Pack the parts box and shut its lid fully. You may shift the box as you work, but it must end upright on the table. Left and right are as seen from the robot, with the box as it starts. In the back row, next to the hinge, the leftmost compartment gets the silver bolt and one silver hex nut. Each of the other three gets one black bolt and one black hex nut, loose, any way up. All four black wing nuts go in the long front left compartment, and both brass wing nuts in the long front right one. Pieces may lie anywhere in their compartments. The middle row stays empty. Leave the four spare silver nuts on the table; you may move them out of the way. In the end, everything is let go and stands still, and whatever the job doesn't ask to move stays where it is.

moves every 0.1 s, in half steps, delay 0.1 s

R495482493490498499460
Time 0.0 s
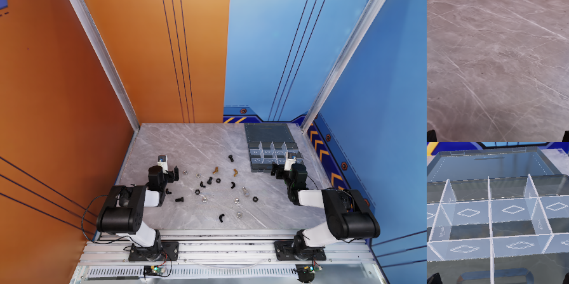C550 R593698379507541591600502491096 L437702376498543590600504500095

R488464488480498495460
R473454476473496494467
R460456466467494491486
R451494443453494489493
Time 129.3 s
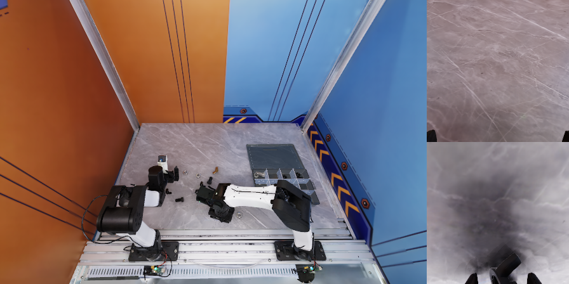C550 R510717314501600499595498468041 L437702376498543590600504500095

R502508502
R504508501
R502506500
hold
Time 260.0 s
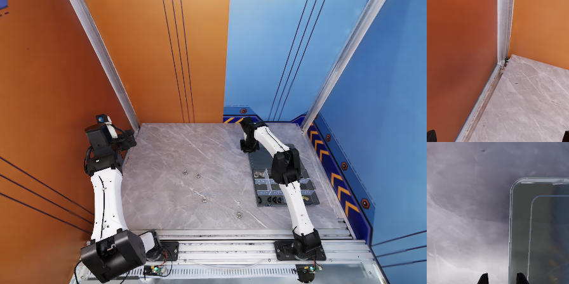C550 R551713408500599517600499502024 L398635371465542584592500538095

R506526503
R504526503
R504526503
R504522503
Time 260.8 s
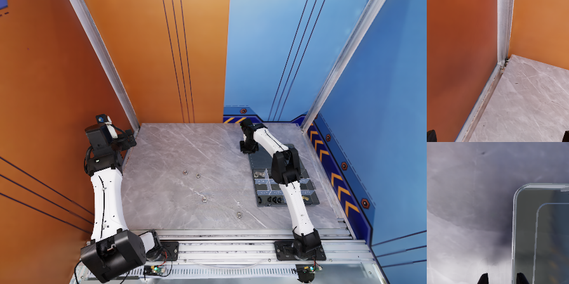C550 R551716408500598518600500502024 L398635371465542584592500538095

R506514499
R506514497
R500500500500500500500
hold
hold
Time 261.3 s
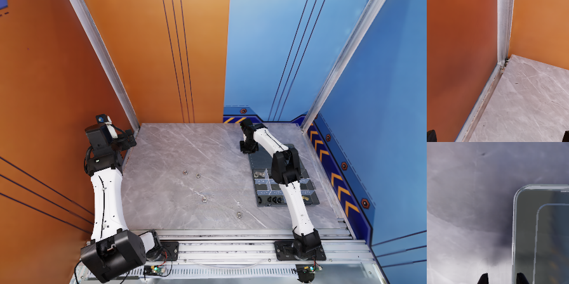C550 R551716409500598518600500502024 L398635371465542584592500538095

hold
R502500500500500500475
R500500500500500500476
R496500499500500502492
hold
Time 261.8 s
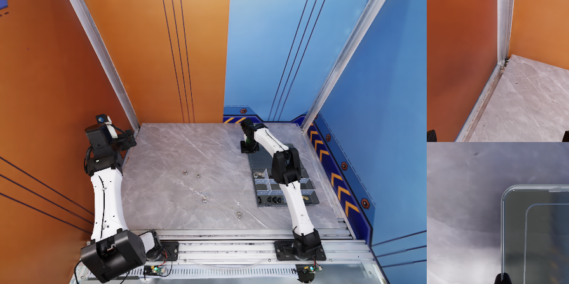C550 R552716409501598518600499502002 L398635371465542584592500538095

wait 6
R499478506518500500498
R501458508534500501498
R499438508548500501498
R498418512557502500499
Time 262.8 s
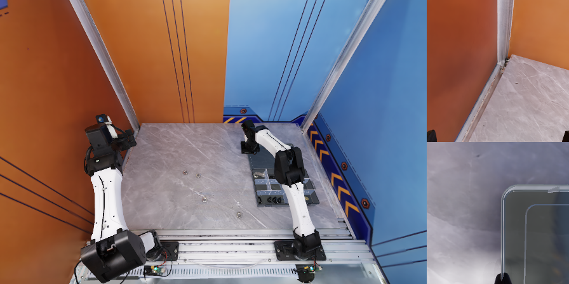C550 R552715408499597525600500502002 L398635371465542584592500538095

R498406514563502499498
R500398514567504499498
R501396510567504499498
R501394504567504499498
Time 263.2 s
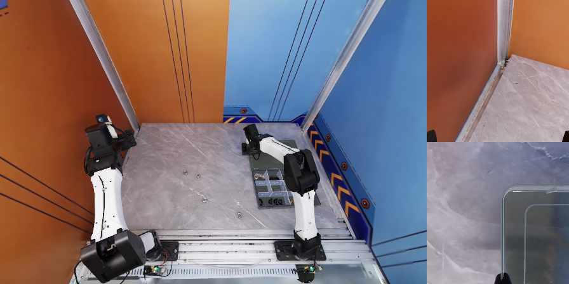C550 R552708407498587549600500504002 L398635371465542584592500538095

R502396500567504499498
R503398494567504499499
R504402488567506499499
R502406482567506499499
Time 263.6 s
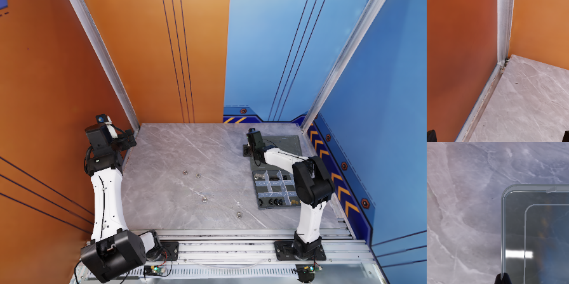C550 R552698405497569572600500504002 L398635371465542584592500538095

R503410476567506497499
R502416470567506497499
R503424466567506497499
R501430462565506497499
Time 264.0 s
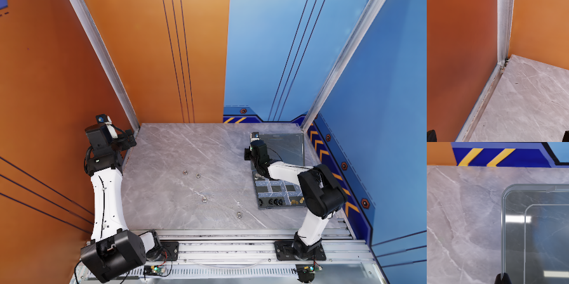C550 R552689401496544590600500504002 L398635371465542584592500538095

R502438460561506498499
R500446460555506498498
R499454462547504496498
R499466476533504496498
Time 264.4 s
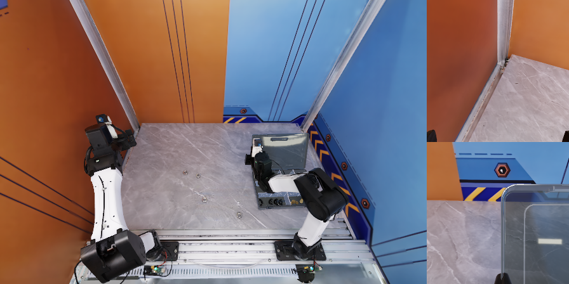C550 R552683395497518598600500503002 L398635371465542584592500538095

R499472478527504496498
R497478479525504495498
R497478477525504495498
R497480477525504495499
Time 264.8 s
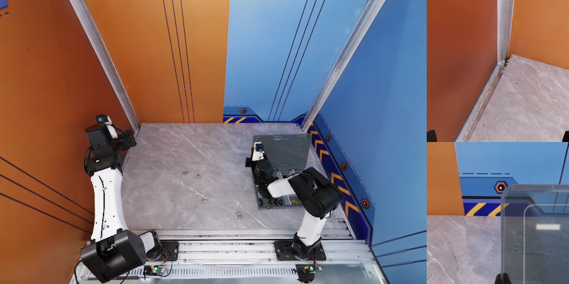C550 R552680392497505600600500503002 L398635371465542584592500538095

R497482475523504495498
R497484475521502495498
R497486481515502496499
R496490487509502495498
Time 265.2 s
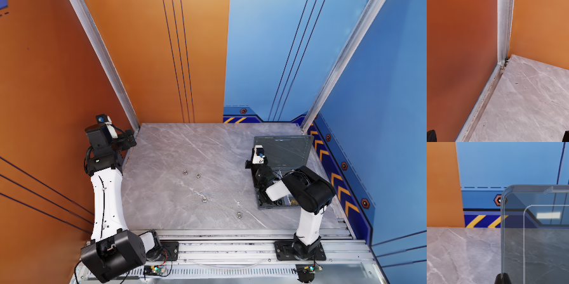C550 R552678390498495600600501502002 L398635371465542584592500538095

R495492491505502495498
R497494492505502495498
R497494494503502494499
R497494494503502494498
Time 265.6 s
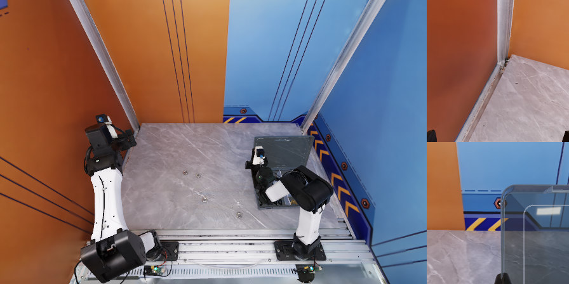C550 R552678389498493600600501502002 L398635371465542584592500538095

R497494494
R497494495
R499494496
R502494498
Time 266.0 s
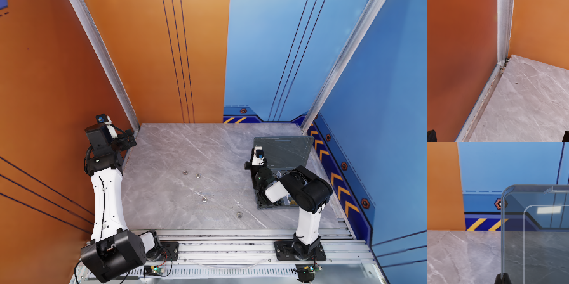C550 R552678388498492600600500502002 L398635371465542584592500538095

R502494500
R502494500
R502496500
R502496500
R502496500
R502496500
R502496500
R502496500
R502496500
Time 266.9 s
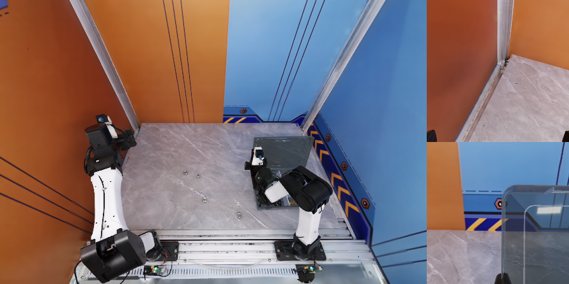C550 R552678388498492600600499502002 L398635371465542584592500538095

R502496500
R502496500
R502496500
R502496500
R502496500
R502496500
R502496500500500500519
R502496500500500500519
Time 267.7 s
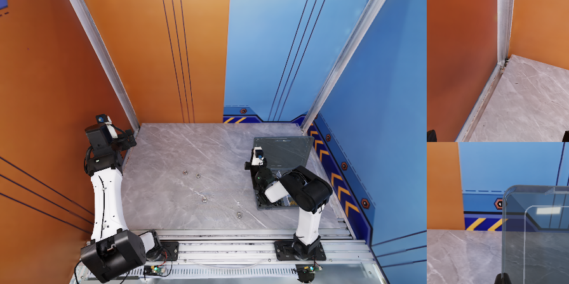C550 R552678388498492600600497501004 L398635371465542584592500538095

R502496500501500508513
R500502502500498516500
R500506502499498520500
R500506502499498520500
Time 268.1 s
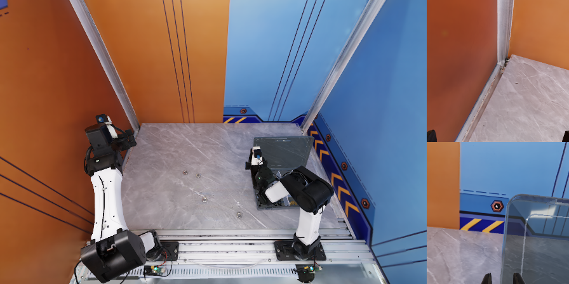C550 R552677388499491600599490500019 L398635371465542584592500538095

R500494482489494519500
R501482462481490518500
R504466456472490512500
R501458464468492510500
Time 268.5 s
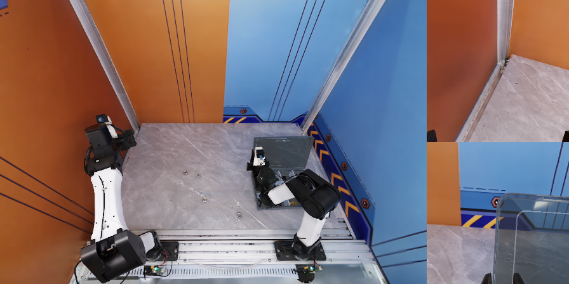C550 R554674385498495600600495501019 L398635371465542584592500538095

R505480478451494503500
R508504489438494497500
R512512500430494496500
R520520501426496496500
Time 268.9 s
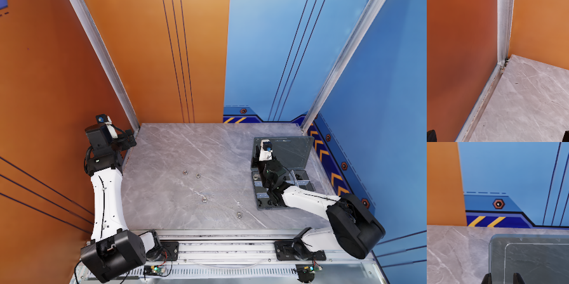C550 R555660381496507600600499504019 L398635371465542584592500538095

R528534500422498495500
R529540496422496497500
R531536494424496497500
R533532494425498500500
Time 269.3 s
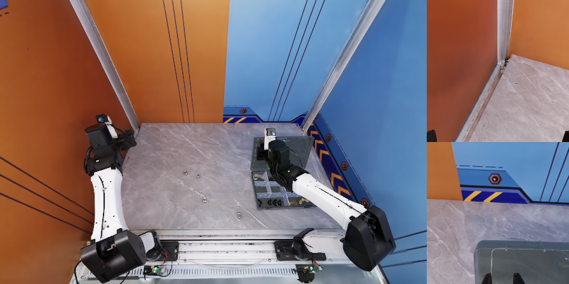C550 R560657383497536593600497505019 L398635371465542584592500538095

R530532500425498500500
R532532502423498501500
R535526511425498502500
R536520515427498502500
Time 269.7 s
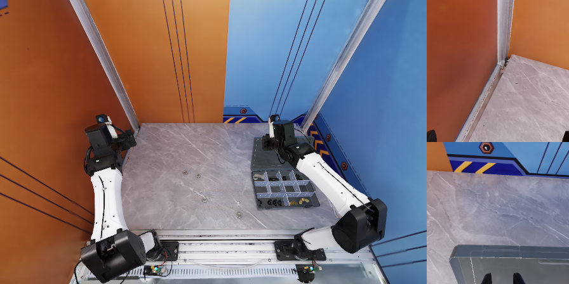C550 R566654388498561579600497505019 L398635371465542584592500538095

R537524525429498502500
R536532529431496501500
R525538511445496500500
R523556507449496501500
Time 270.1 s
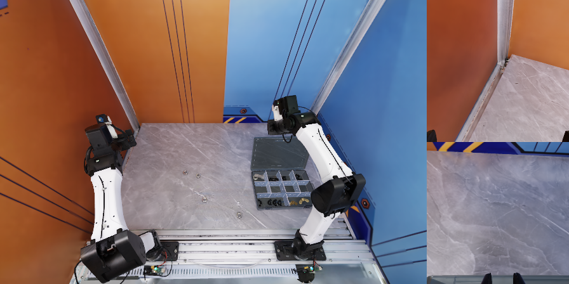C550 R573652399499579561600498504019 L398635371465542584592500538095

R521564509453498502500
R519552523463498503500
R527572522467502504500
R531584512467500504500
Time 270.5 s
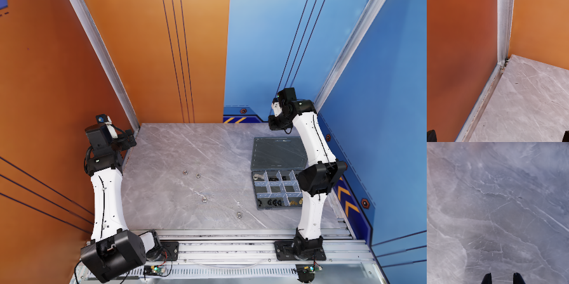C550 R577657406500588548600497506019 L398635371465542584592500538095

R527576512473500504500
R529576512477500505500
R531580506477502505500
R528564490479502505500
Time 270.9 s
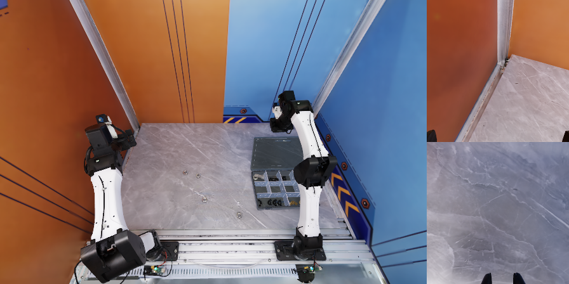C550 R582667409500592539600497506019 L398635371465542584592500538095

R526554475479502503500
R519528450479500503500
R514490431483500504500
R510476429483500504500
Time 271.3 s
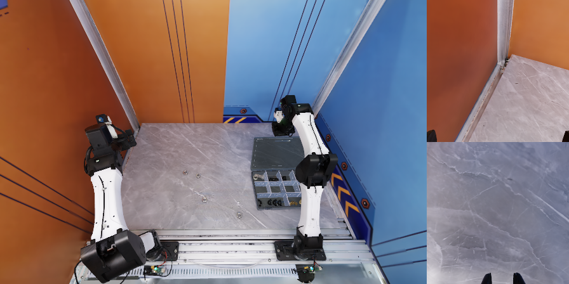C550 R586674408500594533600498506019 L398635371465542584592500538095

R512468415481502503500
R511466407481504503500
R510470402479504503500
R509468394481504503500
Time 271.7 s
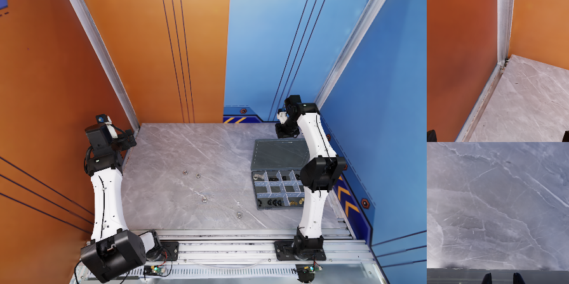C550 R588669399500596530600498507019 L398635371465542584592500538095

R507474388481504503500
R507484394481504503500
R506488396483504504500
R507494394484504502500
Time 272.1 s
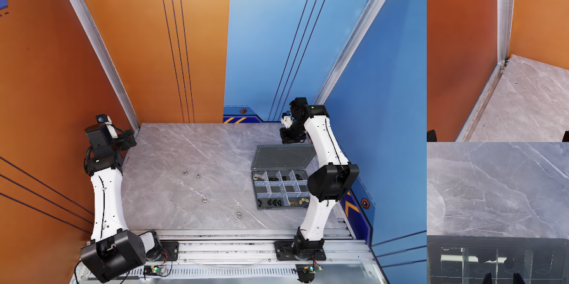C550 R589665385500597525600498507019 L398635371465542584592500538095

R506500400486504502500
R506504402484504502500
R506508402483504504500
R506512410483504504500
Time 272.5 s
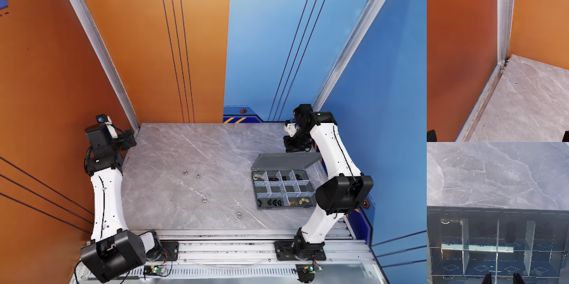C550 R589664371500598521600498507019 L398635371465542584592500538095

R507520406481504503500
R505526404480504501500
R502528409480504501500
R504534414482504501500
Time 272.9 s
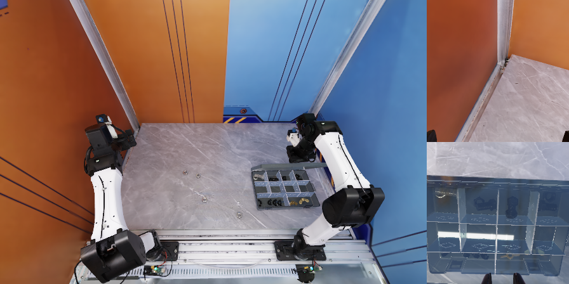C550 R590668359500599514600498508019 L398635371465542584592500538095

R504540414486504502500
R503542420488504502500
R504546428492506503500
R503552436495506503500
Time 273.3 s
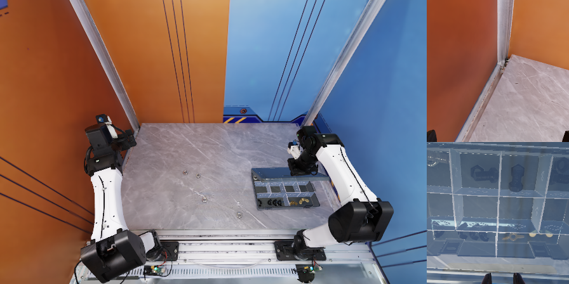C550 R591674346501600509600499508019 L398635371465542584592500538095

R504552444495506503500
R503558450497504504500
R502560460
R501562462
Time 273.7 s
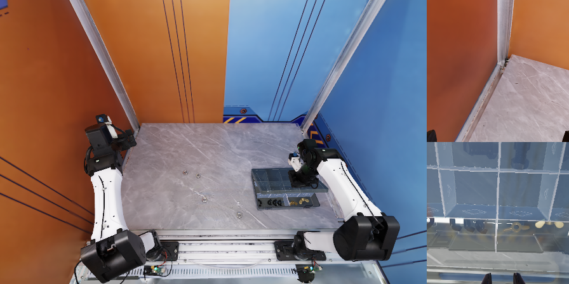C550 R592683337501600508600499508019 L398635371465542584592500538095

R499540476
R500532486
R499530490
R500534486498506502500
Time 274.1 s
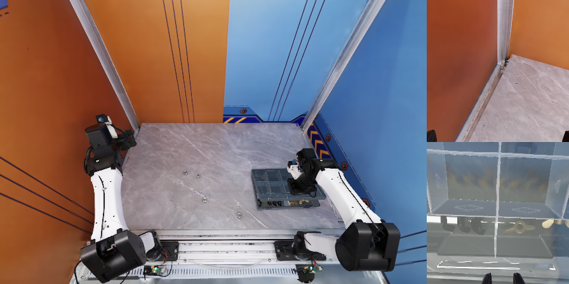C550 R592691333501600508600499508019 L398635371465542584592500538095

R498530486496506501500
R500522488496506501500
R498518488497506504500
R498518486497506504500
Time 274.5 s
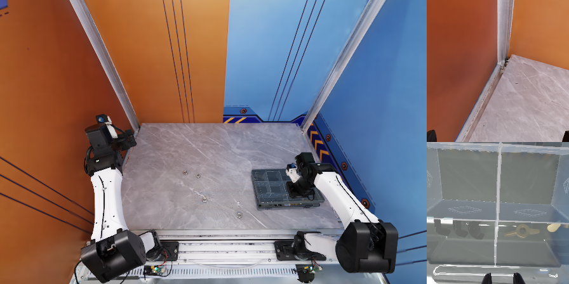C550 R592695332501600508600499508019 L398635371465542584592500538095

R498518486495506503500
R498518486495506503500
R498514486495506503500
R498510486495506503500
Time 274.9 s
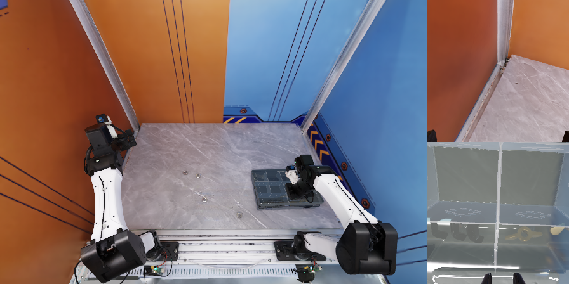C550 R592698332501600509600499508019 L398635371465542584592500538095

R500504488496506501500
R500502488496506501500
R500504488494506503500
R498502488494506503500
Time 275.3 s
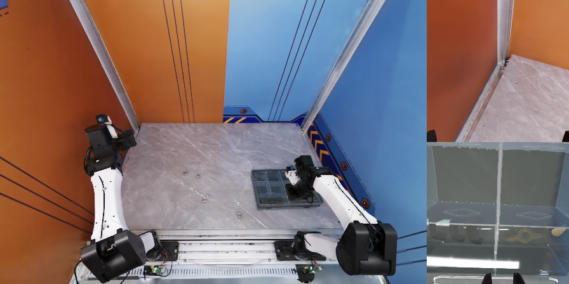C550 R592699332501600509600499508019 L398635371465542584592500538095

R500502488494504501500
R497502492
R497502492
R497502495
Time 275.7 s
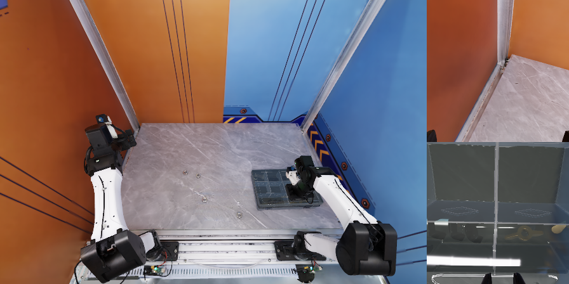C550 R592699331501600508600499506019 L398635371465542584592500538095

R496502497
hold
hold
hold
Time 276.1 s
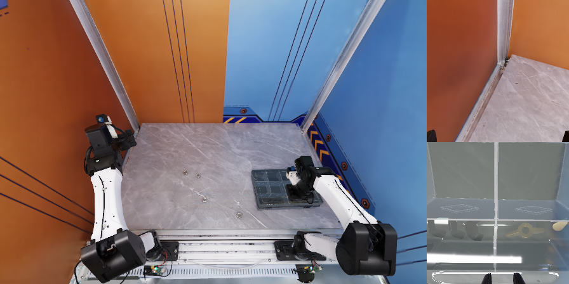C550 R592699330500600507600499505019 L398635371465542584592500538095

R500506500
R500512500
R500518500
R500522502
R501520508
R501520510
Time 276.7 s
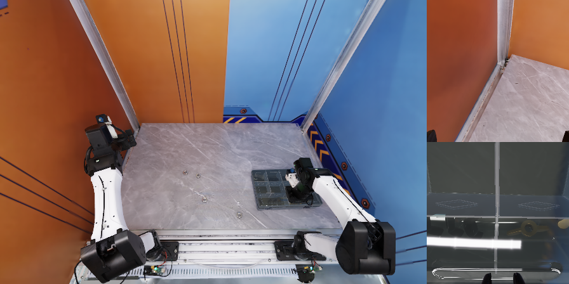C550 R592701329500600505600499505019 L398635371465542584592500538095

R500518512
R501518510
R500518512
R500522512
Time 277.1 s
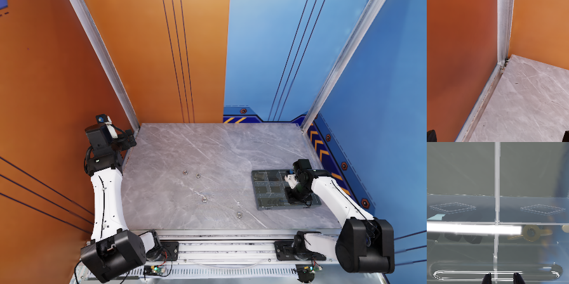C550 R592704329500600504600499505019 L398635371465542584592500538095

R500500500500500500500
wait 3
R499466508516500500540
R500430514532502500540
R500398518544502502521
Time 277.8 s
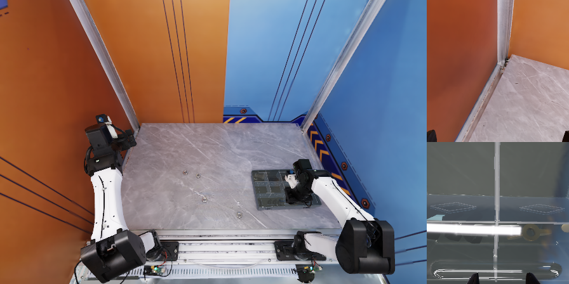C550 R592702329500600507600499505048 L398635371465542584592500538095

R499380522552502503500
R501378524550502503500
R501382522548504503500
R502418516532502500500
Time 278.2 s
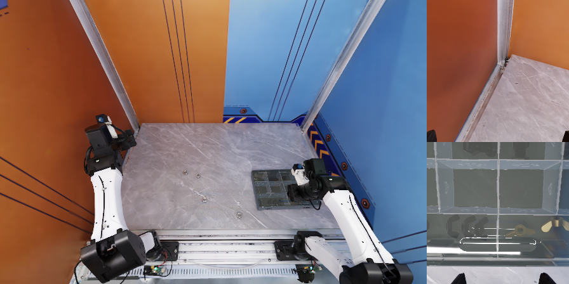C550 R592686331499595532600499504059 L398635371465542584592500538095

R500450512520502501500
R501478508510502501500
R501484510508502501500
R502482512508502499500
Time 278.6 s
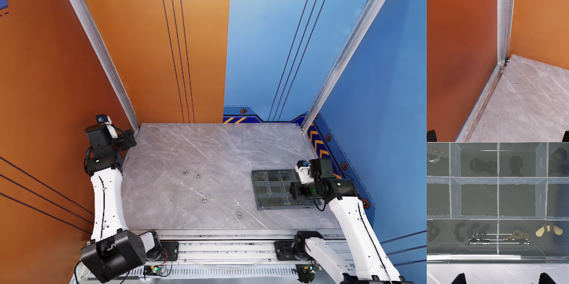C550 R591680331499592539600500504059 L398635371465542584592500538095

R502482512508500499500
R502482512508500499500
R503486510508500499500
R503490508
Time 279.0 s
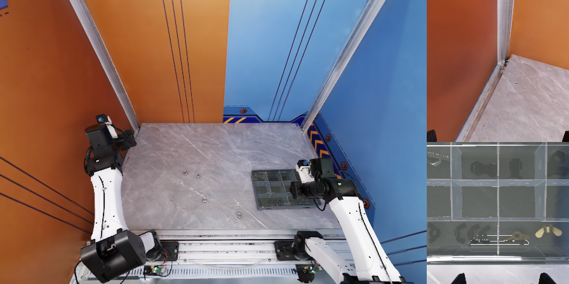C550 R591678332499592540600500503059 L398635371465542584592500538095

R501494506
R501494506
R499496504
R499498504
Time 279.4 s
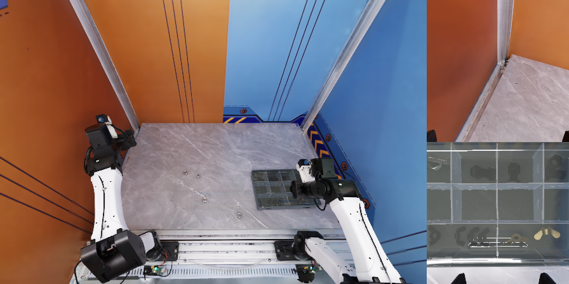C550 R592678333499591542600500503059 L398635371465542584592500538095

hold
hold
hold
hold
